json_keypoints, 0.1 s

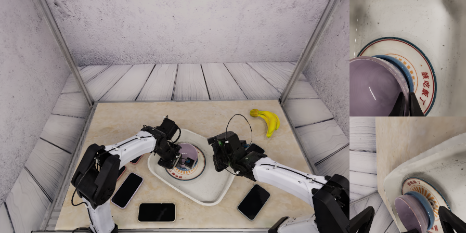R 330 -104 131, 68 30 -67, -62 -27 -74, 87. L 287 43 83, -1 -45 -89, -85 47 -23, 5. Camera -146 37 885, 66 2 -75, 1 -100 -2
{"right": {"points": [249.0, -139.4, 212.1, 363.1, -89.2, 170.9, 297.4, -118.1, 92.0]}, "left": {"points": [288.4, 96.3, 190.5, 276.5, 48.4, 80.4, 297.5, 36.7, 86.0]}}

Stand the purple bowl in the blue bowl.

{"right": {"points": [248.7, -139.4, 212.0, 362.9, -89.3, 170.8, 297.3, -118.1, 91.8]}, "left": {"points": [288.0, 91.6, 192.6, 278.2, 41.0, 83.7, 295.1, 31.5, 88.5]}}
